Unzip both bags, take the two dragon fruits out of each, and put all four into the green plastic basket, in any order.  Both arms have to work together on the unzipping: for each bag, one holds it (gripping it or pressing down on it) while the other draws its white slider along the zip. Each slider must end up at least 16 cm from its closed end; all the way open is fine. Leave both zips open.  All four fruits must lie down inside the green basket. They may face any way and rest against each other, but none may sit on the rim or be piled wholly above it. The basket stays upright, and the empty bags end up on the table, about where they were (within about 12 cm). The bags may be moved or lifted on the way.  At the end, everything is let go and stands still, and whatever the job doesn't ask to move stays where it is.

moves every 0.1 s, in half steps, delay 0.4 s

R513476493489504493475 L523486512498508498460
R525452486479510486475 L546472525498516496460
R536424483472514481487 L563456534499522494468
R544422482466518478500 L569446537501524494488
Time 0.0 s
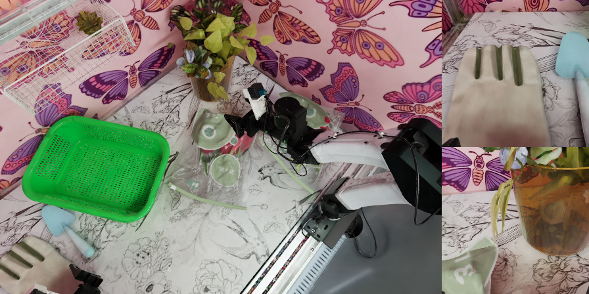C567 R509652349429532563568509573091 L399663231422537551557505582091

R559468478455520469500 L569454537497522492494
R573510473446522460500 L569460537495522489500
R591534475442522458500 L566454539497522490500
R603536478444524460500 L565450537497522490500
R610534481445524462500 L567450537497522490500
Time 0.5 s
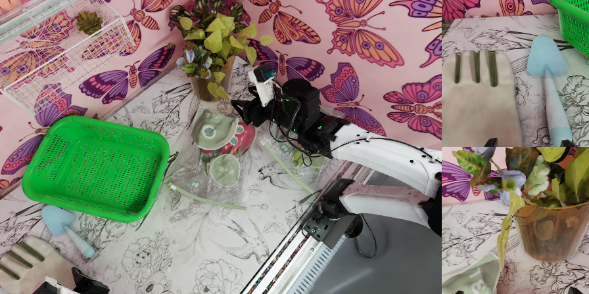C567 R513635348433539564572511569067 L409657235429539559565505576040

R607532477445522464500 L569450537497522490500
R603532476445520466500 L571454537497524490500
R599534474445518466500 L571456535497524490500
R600532470447516467500 L573460537499524492500
R598526470447514467500 L573462537499524492500
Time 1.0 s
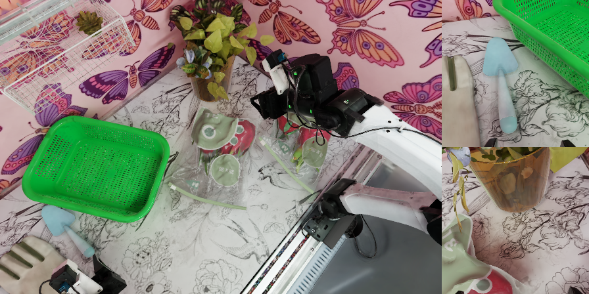C567 R528635347454568556583512554067 L423650243442544568577504564040

R598522470449512469500 L574466540499526492500
R596518469449512469500 L574466540501526494500
R598518468449512469500 L576470542501528494500
R598516466449514469500 L578478544499528494500
R570510467462508476500 L576482546497528494500
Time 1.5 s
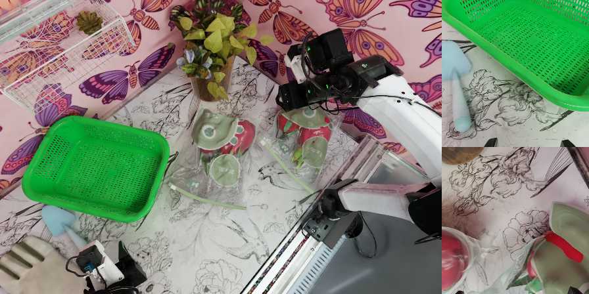C567 R547638348476589538593509536067 L438646251457551575587502548040

R541506468474502483500 L576484548497528494500
R519500470485498490500 L578482546499530494500
R512498479489498493500 L578482546499530494500
R508498485492498495500 L580480546499530494500
R507496487492498495500 L580480548499530494500
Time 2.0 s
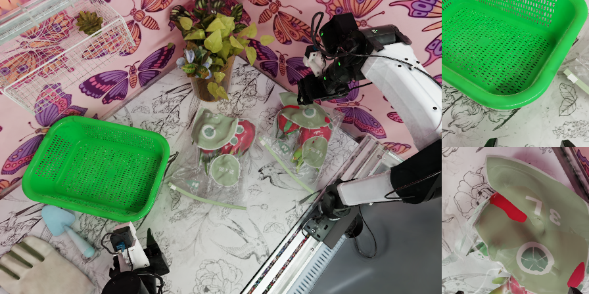C567 R563641347493598516597503524067 L454644259475555580595500530040

R505498490494498497500 L582480548498532496500
R505500492 L582482548498532496500
R502502496 L582482546498532496500
L582482546498532496500
L582480546498534496500
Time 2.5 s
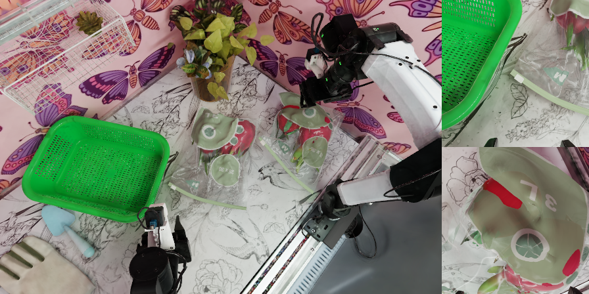C567 R564641344496599512597501525067 L469645267493559580599497511040

L584482547498534496500
L584482545498534496500
L586484543496534496500
L586484543497536494500
L586486543497536494500
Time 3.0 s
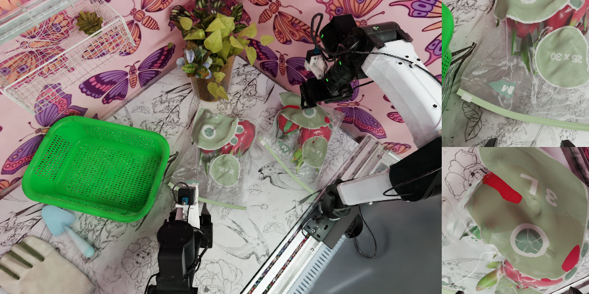C567 R565641343496599510597501526067 L485645275511562578599494491040

L581488538497534494500
L573490531496530496500
L564488526498526496500
L543486516498518498500
L535486514500516498500
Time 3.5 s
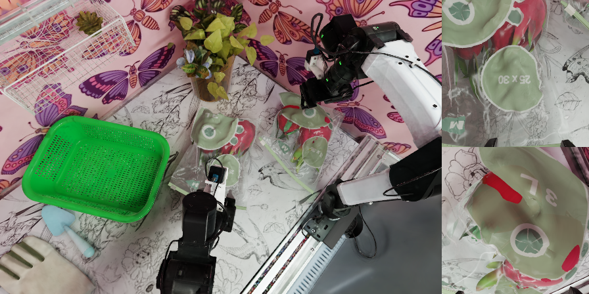C567 R565641343496599510597501526067 L501645284528564571595490471040

L531488513500514498500
L533488515500514498500
L533490515500514498500
L529490513500512498500
L527488513500512498500
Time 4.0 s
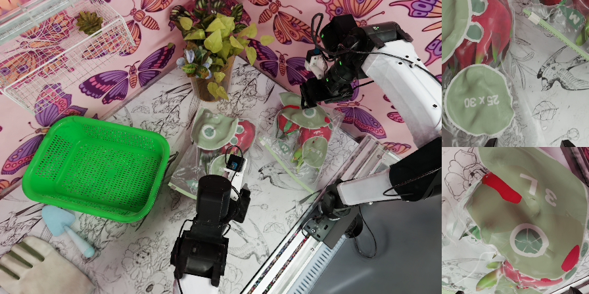C567 R565641343496599510597501526067 L510645288538566566591487460040

L525488513500512498500
L525488513500512496500
L521488510502508498500
L516490506502506498500
L514488505502506498500
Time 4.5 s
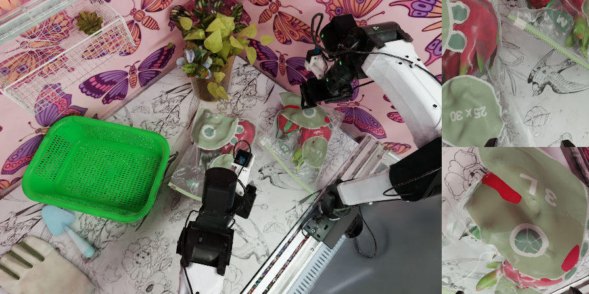C567 R565641343496599510597501526067 L514645290541566562589486456040

L509488507
L509488507
L507488507
L508490505
L506494503
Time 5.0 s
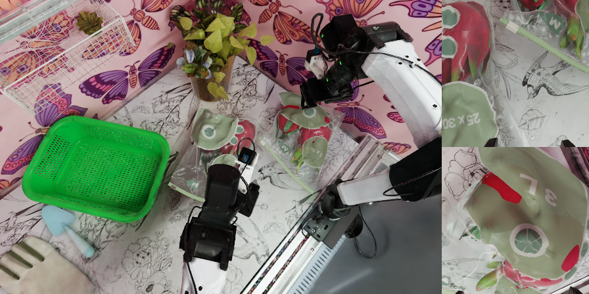C567 R565641343496599510597501526067 L516645291543566561587486453040

hold
hold
hold
hold
hold
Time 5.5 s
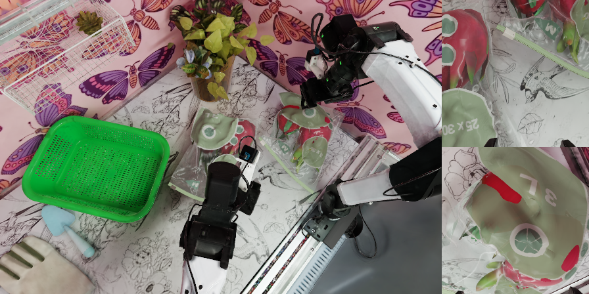C567 R565641343496599510597501526067 L517643292545565561586485452040

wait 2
R508516499497512494500 L508508525505508507500
R516534500491524487500 L515518550511516513500
R524550498486532480500 L521528568514522520500
R526558497482538478500 L523534569516524522500
R529558495484540476500 L525532567518526524500
R529554495488540477500 L525526567518528524500
R523552494492530481500 L523524569518528524500
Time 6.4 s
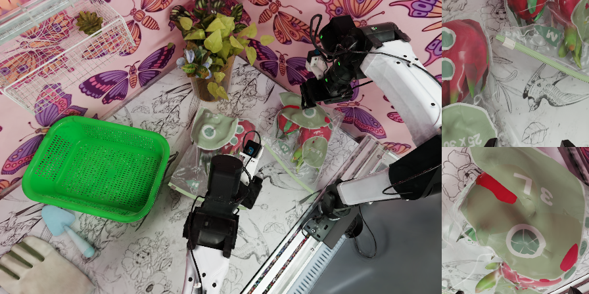C567 R566643344499600508598499521067 L518645297546565561585490448040

R515548495495520487500 L520526562516526522500
R508538497499512492500 L512524539510520517500
R503536494496508496500 L507520515505514513500
R499538490494506497500 L502512500501508506500
R499540486490504497500 L502504498
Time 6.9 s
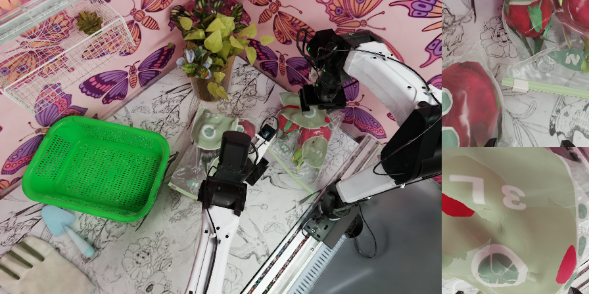C567 R570654343511599497599489501067 L524651313547565560575507434040

R498544482488502499500
R496548478484502498500
R495554473482502500500
R495558471480502502500
R493562469478502502500
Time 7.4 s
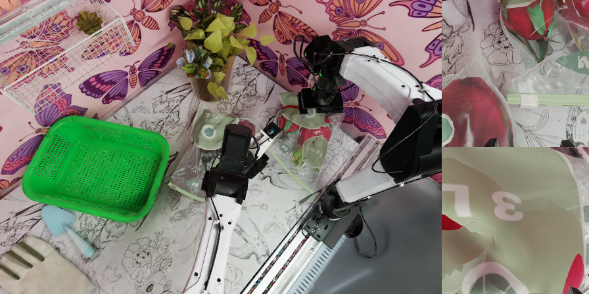C567 R571657343513599497599487497067 L525653316547565559570514430040

R491564469476502504500
R491566467476502504500
R491564467476502504500
R491564467476502504500
R491564467476502504500
R491562469478502504500
R491562469478502504500
R491562467478502504500
R491564467476502504500
R491564467476502504500
R489564469476502502500 L507508511
R489560469478502502500 L516520522
R489558469478502502500 L521528526
R489558469478502500500 L522532520
R489558471476502500500 L517528516
R489558471478504500500 L507512511
